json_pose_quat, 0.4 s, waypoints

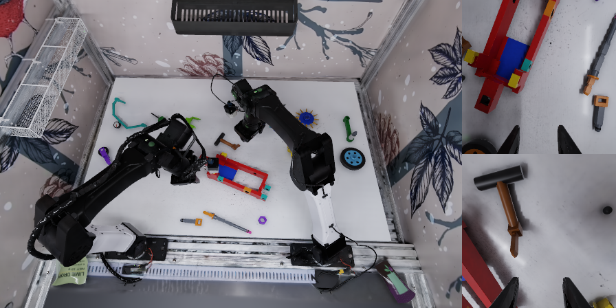R 393 -56 92, 10 8 -99, 74 -68 2, 43. L 210 107 140, 8 -38 -92, -100 -2 -8, 35. Camera -100 -22 908, 45 3 -89, 4 -100 -1
{"right": {"position": [0.393, -0.056, 0.092], "rotation": [0.018, -0.913, -0.402, -0.061], "gripper": 0.043}, "left": {"position": [0.210, 0.107, 0.140], "rotation": [0.110, 0.693, -0.693, 0.165], "gripper": 0.035}}

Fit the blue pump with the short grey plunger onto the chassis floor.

{"right": {"position": [0.438, -0.116, 0.094], "rotation": [-0.006, -0.974, -0.155, -0.166], "gripper": 0.044}, "left": {"position": [0.094, 0.104, 0.055], "rotation": [-0.005, 0.684, -0.730, 0.005]}}
